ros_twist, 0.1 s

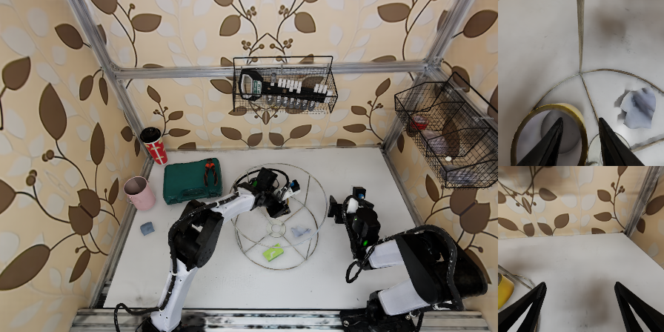R 359 -314 116, 96 -13 -23, -14 -99 -4, 93. L 393 -106 53, 16 -62 -77, -97 -25 0, 45. Camera -107 42 879, 66 -3 -75, -9 -100 -4

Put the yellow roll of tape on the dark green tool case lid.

right_twist: {linear: {x: 0.000, y: 0.000, z: 0.000}, angular: {x: 0.00, y: 0.00, z: 0.00}}
right_gripper: {position: 0.093}
left_twist: {linear: {x: -0.002, y: -0.002, z: -0.022}, angular: {x: 0.00, y: 0.00, z: 0.00}}
left_gripper: {position: 0.044}
